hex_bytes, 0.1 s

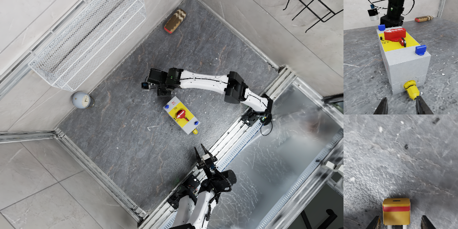R -62 893 206, -28 96 0, -3 -1 100, 46. L 133 813 -106, -42 20 88, 90 1 43, 32. Camera 928, 0 100 7, 100 0 0

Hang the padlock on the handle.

7FE7FE825800800800857800800800800800800AB2
